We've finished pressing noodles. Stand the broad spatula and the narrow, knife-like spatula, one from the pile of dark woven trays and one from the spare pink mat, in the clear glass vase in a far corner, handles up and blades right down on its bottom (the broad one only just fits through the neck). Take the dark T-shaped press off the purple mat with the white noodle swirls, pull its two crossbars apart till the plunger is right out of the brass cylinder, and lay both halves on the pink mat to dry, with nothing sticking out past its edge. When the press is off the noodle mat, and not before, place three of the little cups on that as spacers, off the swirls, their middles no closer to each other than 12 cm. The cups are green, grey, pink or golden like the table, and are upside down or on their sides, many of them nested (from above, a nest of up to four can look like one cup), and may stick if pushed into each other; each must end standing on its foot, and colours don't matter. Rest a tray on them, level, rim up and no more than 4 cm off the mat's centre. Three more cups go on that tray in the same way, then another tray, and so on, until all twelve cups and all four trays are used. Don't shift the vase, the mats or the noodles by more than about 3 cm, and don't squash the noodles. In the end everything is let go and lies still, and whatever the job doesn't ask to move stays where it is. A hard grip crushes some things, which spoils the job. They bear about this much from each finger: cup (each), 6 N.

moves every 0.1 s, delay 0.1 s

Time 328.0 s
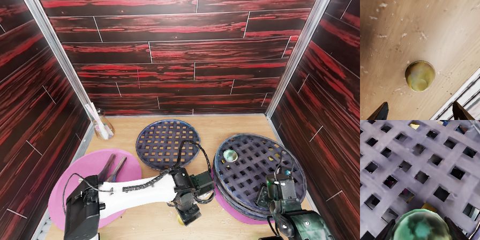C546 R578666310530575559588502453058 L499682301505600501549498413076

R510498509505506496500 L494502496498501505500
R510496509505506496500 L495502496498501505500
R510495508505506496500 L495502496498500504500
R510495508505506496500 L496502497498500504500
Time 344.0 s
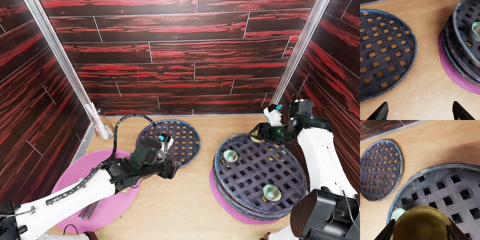C546 R580646359473576559594533500058 L486654338550568553582483445076

R578526509518514465500 L495496488498503503500
R563524510515512472500 L497492492
R541522511512508481500 L499490493
R527520511509505487500 L499489494
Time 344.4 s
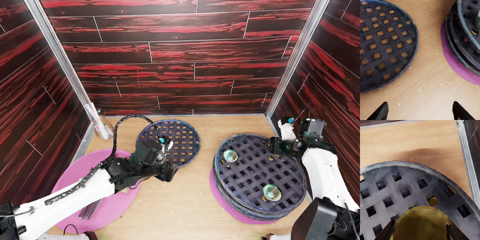C546 R598659357501575566599507491058 L484656337549571551582484444076

R517515511508503491500 L500489495
R512511510507502494500 L500492497
R510509508506502496500 L500496499
R509509507505503497500
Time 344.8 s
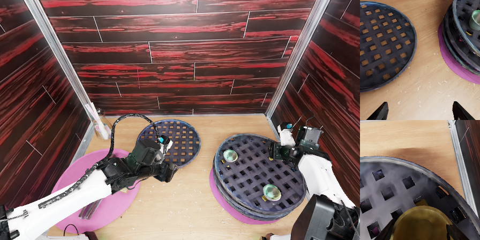C546 R600664357505573568600502491058 L484653335550570551581484443076

R508507506504503498500
R508506505503503498500
R507504505503503498500
R507504505502503498500
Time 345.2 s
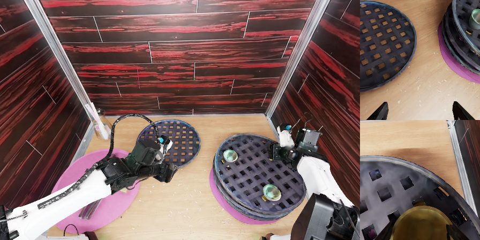C546 R600665358505572569600501491058 L484653335550570551581484443076

R507505504502503499500
R506504504502502499500
R506504504502502499500
R505504503
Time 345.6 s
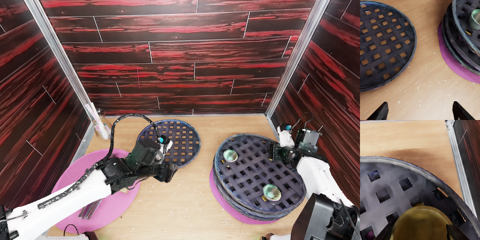C546 R601666358506571570600500490058 L484653335550570551580484443076

R504503503
R503503502
R502502501500501501524
R501501499500501501524
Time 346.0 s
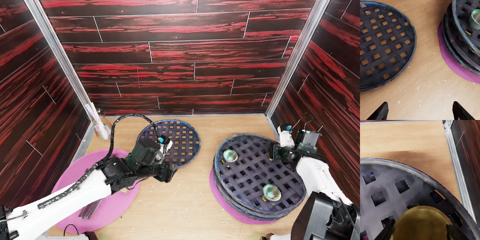C546 R602666359508571570599499489069 L484653335550570551580484443076

R500501499500501501513
hold
hold
hold
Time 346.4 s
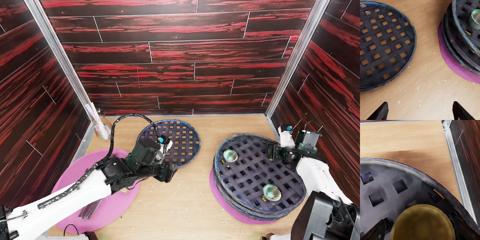C546 R602667359508571570599500488082 L484653335550570551580484443076

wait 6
R498496498499499500500 L494501493500501501500
R498494497 L488501487500502502500
R498485495498499500500 L471502470501503503500
R497474495 L455505453500505505500
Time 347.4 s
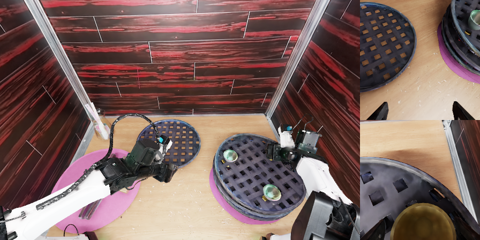C546 R602667358507572569599501488082 L483652334551569552580484442076

R491464495499495498460 L440510439500506507500
R484459494499492497460 L435513433499507508500
R464465491496482495478 L438517436498506509500
R444473490493473493500 L443520441497506509500
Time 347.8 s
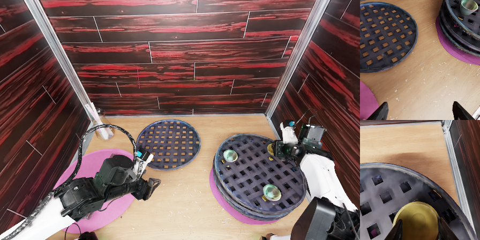C546 R600657358506572569600499493042 L464648316554565553577488437076

R424482489490463491500 L457521456496504509500
R414486487489458491500 L469521467496504508500
R411487486490455490500 L482523480494502508500
R412488485490454490500 L489521487494502507500
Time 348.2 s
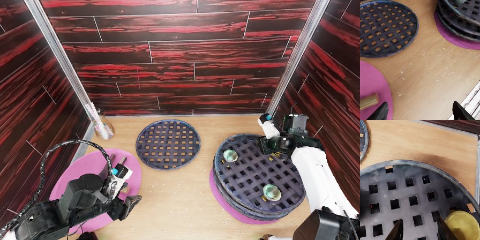C546 R574650358487577562594490532041 L454648306554565553575491435076

R414495487492454490500 L493518492495501506500
R415500489493454490500 L495515493496501505500
R419515488493456491500 L496514494497501504500
R422524489494458492500 L496513495497501503500
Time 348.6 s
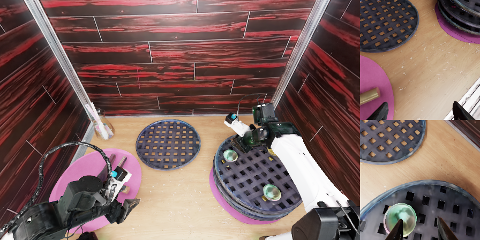C546 R546649358470583547568484571041 L453650305553567551575491434076

R427538488495460492500 L496511496498501503500
R429545489496461493500 L497506498
R429547491498462494500 L499502499
R429548493498462495500
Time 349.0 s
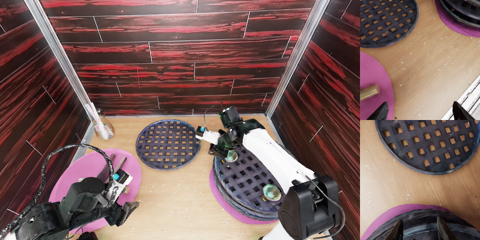C546 R523664355463589527534486593041 L452652304552570550574492434076

R428548494499463496500
R427545495499464497500
R431539496500467499500
R435536495499470499500
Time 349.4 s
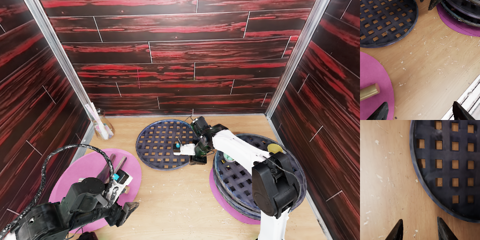C546 R501682354462592510499489599041 L452653304552570549574492433076

R452525495499478500500
R465517495499484501500
R482507494498490501500
R490501496498493501500
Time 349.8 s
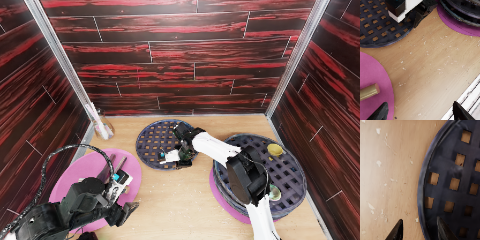C546 R489689354462593504482488598041 L452653304552570549574492433076

R494500495498495501500
R496501493497496501500
R497503492496496500500
R496503492496496500500
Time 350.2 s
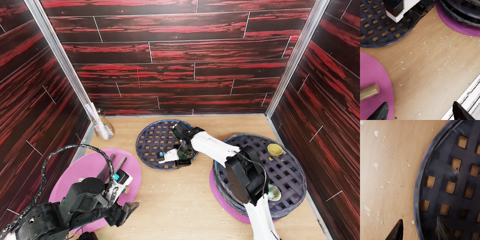C546 R488688355462592505480486597041 L452653304552570549574492433076

R497503493496497500500
R498502494497498500500
R500501495
R500500498
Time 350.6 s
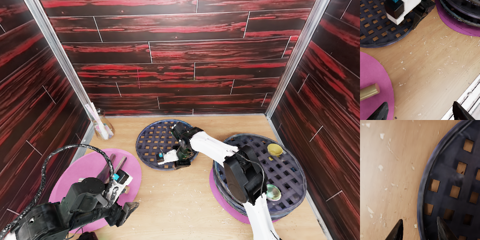C546 R487689353461592501478489597041 L452653304552570549574492433076

hold
hold
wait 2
R499503502500500500492
R498506504501500501492
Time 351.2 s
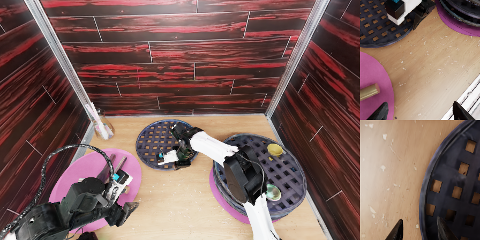C546 R487689353461592501477490597038 L452653304552570549574492433076

R498513506
R497519507
R498524506
R500526504
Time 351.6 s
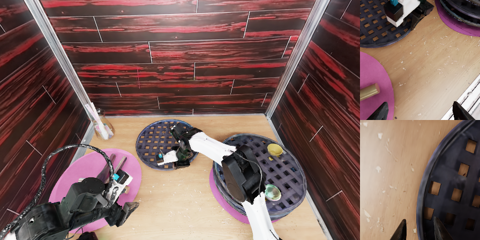C546 R486693355461592501477489597034 L452653304552570549574492433076

R502524501
R502521501
R502515501
R501512502500500500500
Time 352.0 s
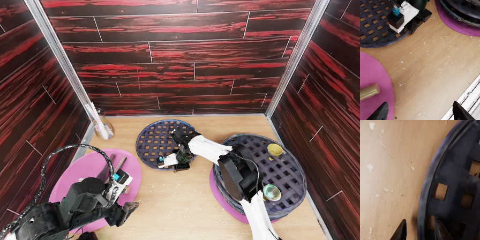C546 R487698354461592501477489597034 L452653304552570549574492433076

R502509501
R502508501
R502506501
R502506501
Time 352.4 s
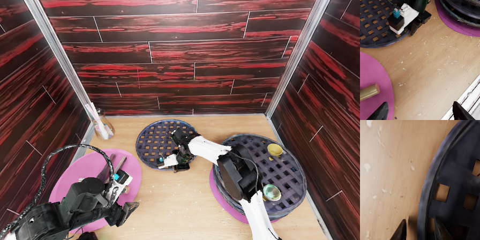C546 R486699354461592501477489597034 L452653304552570549574492433076

R502506501
R502506501
R502506501
R502506500
R503506499
R503506499
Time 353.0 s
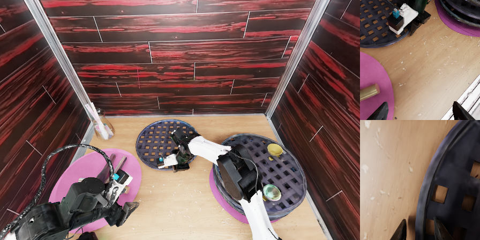C546 R486699355460592501477488597034 L452652304552570549574492433076

R503506498
R503505498499501498467
R503505498499501498467
R505504496498501497485
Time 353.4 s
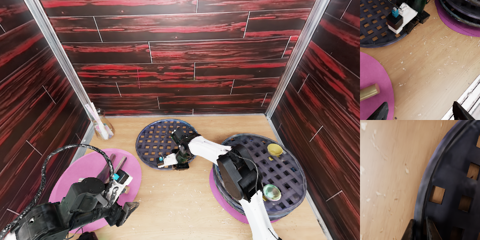C546 R485699356459591503477487596017 L452652304552570549574492433076

R506504496498501497484
R507503496498501497484
R507501495498501496490
R507498495497501496490
R507496494497501496490
R507489495497501496490
R507482495497501496490
R507474496498501497490
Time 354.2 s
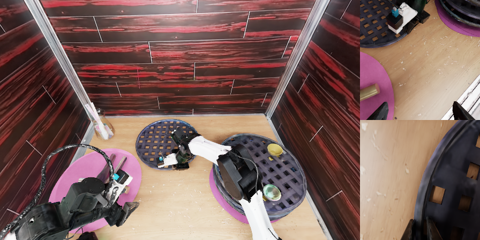C546 R486698355459591502477488597017 L452652304552570549574492433076

R505469497499501497490
R504470498
R503470499
R503474500
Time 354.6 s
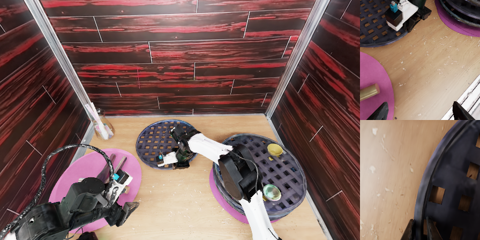C546 R486695354461592499477491597017 L452652304552570549574492433076

R503477501
R502479502
R502479503503501501490
R502479503503501501490
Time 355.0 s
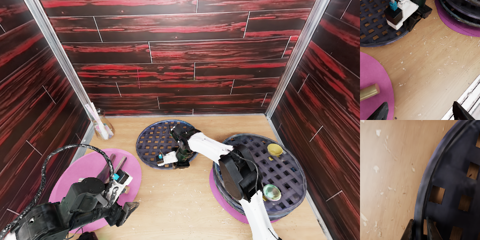C546 R486694354461592498477492597017 L452653304552570549574492433076

R501479503503501501490
R500480502503501501490
R500481502503501501490
R500484504504501501490
R498487506504501502490
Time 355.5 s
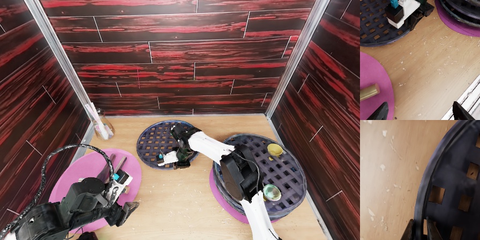C546 R488692352463593497477494597017 L452653304552570549574492433076

R496490508505500503490
R495494508504500503490
R495496507503500502490
R495498506503500502490
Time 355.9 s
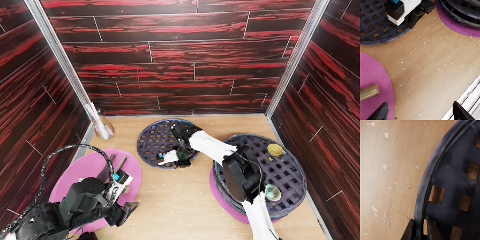C546 R488689353463593499477492597017 L452653304552570549574492433076

R496499504
R498501502
R500502500
R501502499
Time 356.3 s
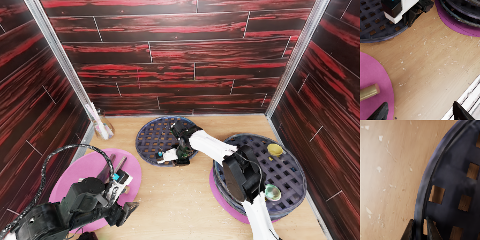C546 R487689355461592501478489597017 L452653304552570549574492433076

R501503498
R501503498
R501503498
R502503498
R502503498
R501502498
hold
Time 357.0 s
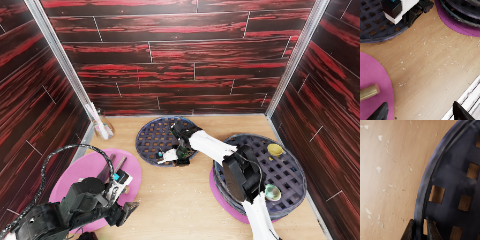C546 R487689355461592501478490597017 L452653304552570549574492433076

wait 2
R502495498
R504489496499501499490
R506473493498503499490
R508459489497504499490
R509439488498506499490
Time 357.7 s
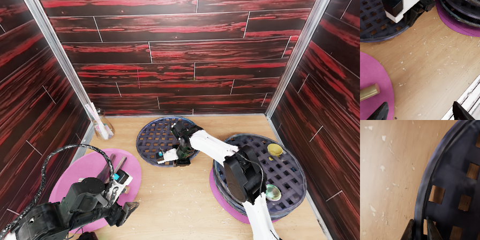C546 R488685353462593500480492598017 L452653304552570549574492433076

R508424489500507500490
R512420487502511501490
R515424483502514502490
R526442473499519500490
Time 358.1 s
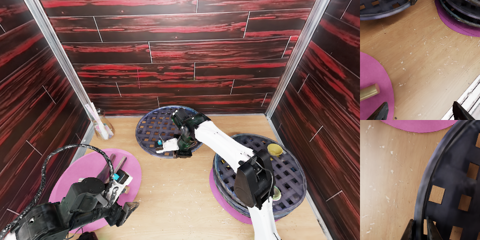C546 R490661351459591508489486598017 L452653304552570549574492433076

R532457467498524500490
R543477459497529499490
R551493454496534498490
R554501458497537498490
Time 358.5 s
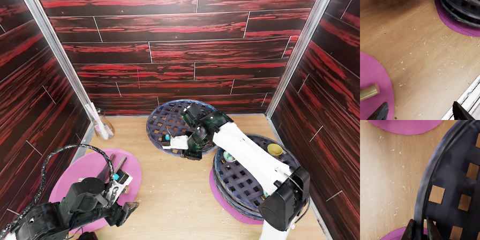C546 R503649336462591517514488598017 L452653304552570549574492433076

R554503465499539499490
R556503472500539499490
R559504475501539499490
R560505480501537498490
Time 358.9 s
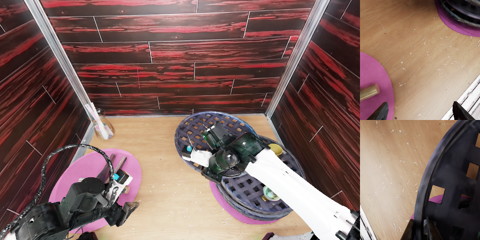C546 R520648321468591528547490588017 L452653304552570549574492433076

R562507483499535497490
R555510489498531496490
R547513493497525495490
R532516497497517495490
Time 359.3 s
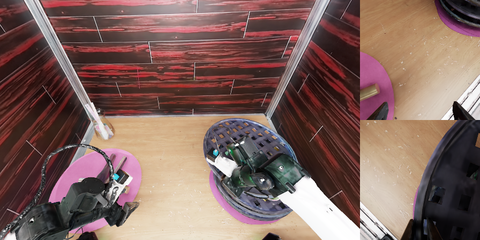C546 R536648314476590538572490569017 L452653304552570549574492433076

R522518500498511495490
R513519503498506495490
R508518505499504495490
R505516508500503496490
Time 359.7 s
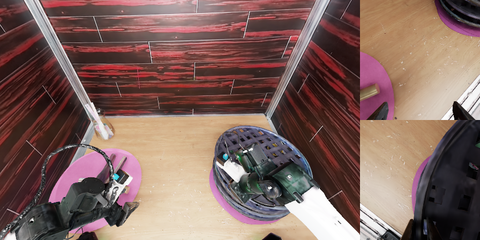C546 R541653312480591536577491563017 L452653304552570549574492433076

R503516509501503496490
R503515509501502496490
R503515509502502496490
R503512509502502496490
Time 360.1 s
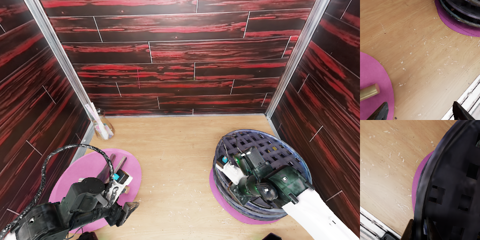C546 R541657312482591536578491562017 L452653304552570549574492433076

R502511507501501497490
R502510506500501497490
R502509505499501497490
R501508504498501497490
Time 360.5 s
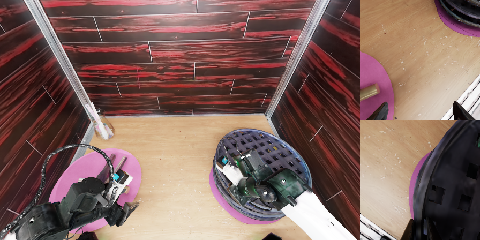C546 R542658313482590539578489562017 L452653304552570549574492433076

R501507503498501497490
R501507503498501497490
R501507503498501497490
R501507503498501497490
R501507503498501497490
R501506502498500498517
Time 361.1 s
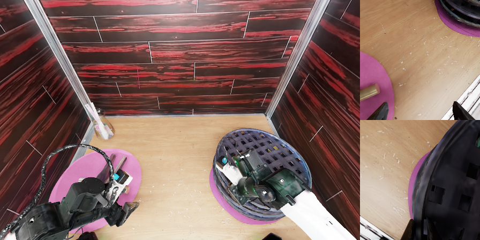C546 R542659314484591539578488561017 L452653304552570549574492433076

R501504500498500499517
R500500498499500500515
R500498497
R500498497
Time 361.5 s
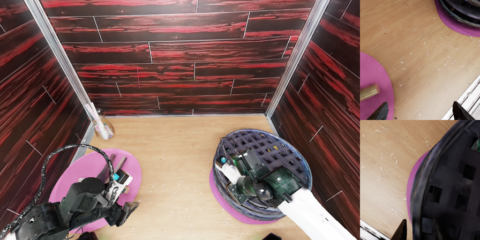C546 R542660314485591538578487561033 L452653304552570549574492433076

R501498498
R501498498
R501498498
R501498498
R501498498
R500498497
R500498498
R500498498
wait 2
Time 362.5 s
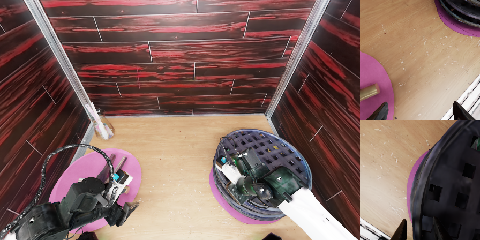C546 R542659314485591538578488561033 L452653304552570549574492433076

hold
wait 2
R500497500
R501495499499500499500
R502489499499501499500
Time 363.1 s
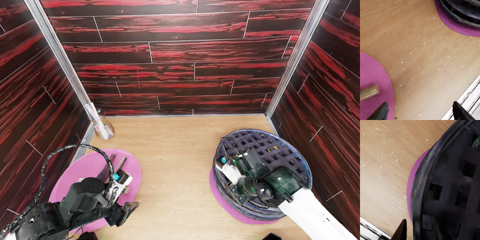C546 R542658314485591538578488561033 L452653304552570549574492433076

R502485498498502499500
R497480493498505499500
R492478488498507499500
R481479480499505499500
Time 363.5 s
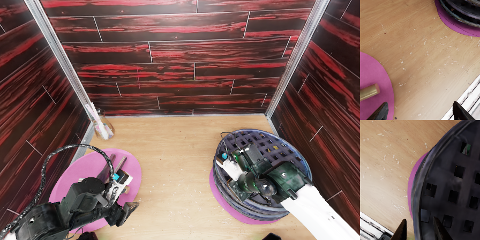C546 R540651313485591538579488560033 L452653304552570549574492433076

R475481475499503499500
R478488477499502498500
R484492483499502498500
R496498493499504498500
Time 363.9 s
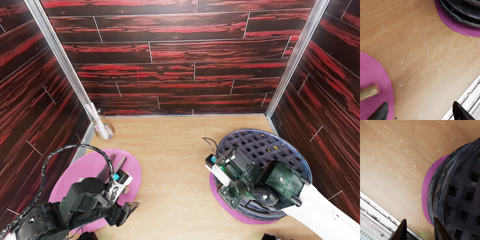C546 R530645305482591537576489564033 L452653304552570549574492433076

R501500498500504498500
R504501501501504498500
R503501501501502498500
R502501501
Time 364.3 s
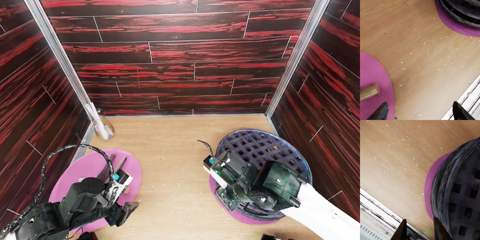C546 R530645305484592536578489562033 L452653304552570549574492433076

R502501501
hold
hold
hold
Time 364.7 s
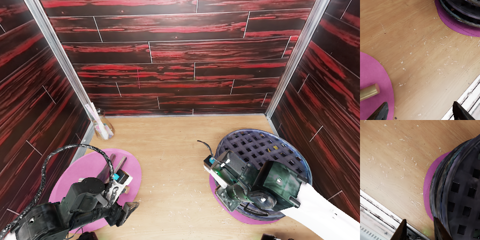C546 R530645305485592537578488561033 L452653304552570549574492433076

hold
hold
hold
hold
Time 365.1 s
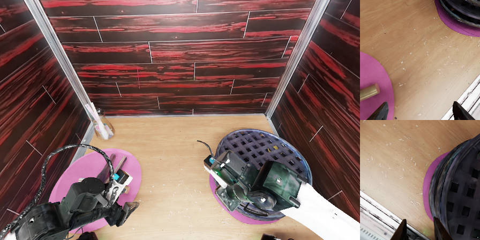C546 R530645305485591538578488561033 L452653304552570549574492433076

hold
hold
hold
hold
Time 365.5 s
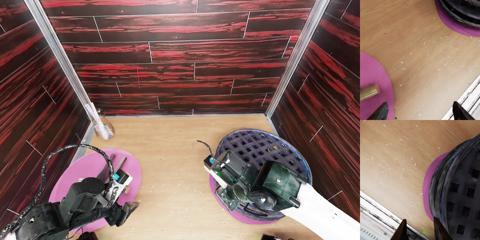C546 R530645305485591538578488561033 L452653304552570549574492433076

hold
hold
hold
hold
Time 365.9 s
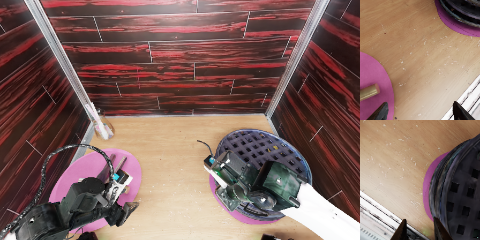C546 R530645305485591538578488561033 L452653304552570549574492433076

done
